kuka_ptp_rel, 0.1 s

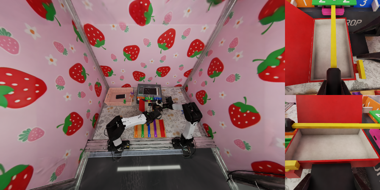R joints 14 113 57 4 -64 -49, 354 -69 79, 7 94 -33, 100 -7 -1, 60. L joints -63 97 68 -33 -37 -48, 270 6 128, 71 -5 -70, -8 -100 0, 20. Camera -119 87 893, 63 -2 -77, -3 -100 0

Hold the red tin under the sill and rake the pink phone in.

R: PTP_REL {A1 -0.33, A2 -0.12, A3 -0.98, A4 2.68, A5 0.19, A6 1.44}
R: GRIP(19.6)
L: PTP_REL {A1 0.35, A2 0.03, A3 0.25, A4 -0.98, A5 0.84, A6 0.44}
L: GRIP(0.0)
